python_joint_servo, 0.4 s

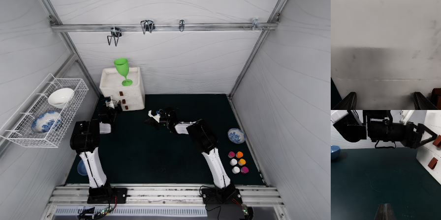R joints 33 137 85 39 -54 -10, 416 122 96, 5 99 -14, 100 -5 -1, 0. L joints 7 124 61 58 3 0, 571 367 126, 99 7 -8, 7 -100 1, 69. Camera -76 -16 851, 62 1 -79, 0 -100 -1
right.servo_j([0.568, 2.393, 1.485, 0.680, -0.943, -0.180])
right.gripper.move(0.000)
left.servo_j([0.114, 2.156, 1.069, 1.005, 0.057, -0.004])
left.gripper.move(0.069)

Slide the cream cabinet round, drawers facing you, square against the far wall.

left.servo_j([0.126, 2.225, 1.181, 0.904, 0.146, 0.010])
